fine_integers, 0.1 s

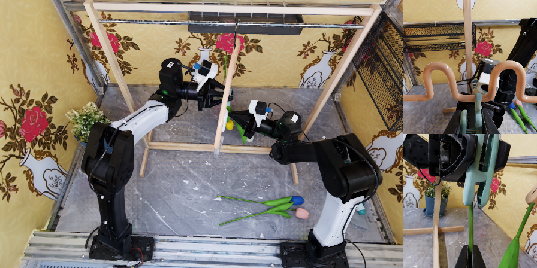R 394 -44 226, 33 94 12, 92 -35 19, 4. L 394 -23 317, -12 -99 0, -99 12 -3, 20. Camera -110 37 836, 57 3 -82, 4 -100 -1
39390,-4428,22562,-12868,-11078,-16679,395,39383,-2271,31720,11094,-12803,11440,1973

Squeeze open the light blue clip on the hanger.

39253,-4283,23533,-12811,-11199,-16863,0,39485,-2274,31424,11202,-12731,11277,1593
